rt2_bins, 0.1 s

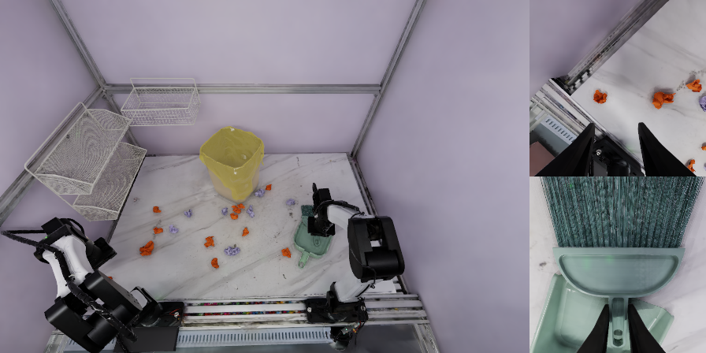R 282 -289 18, 15 -1 -99, -11 -99 -1, 21. L 141 470 120, 13 15 -98, 74 -67 0, 52. Camera -130 -48 897, 63 -3 -78, -3 -100 2

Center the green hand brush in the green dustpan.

0 121 133 143 130 134 119 213 128 128 128 128 128 128 112
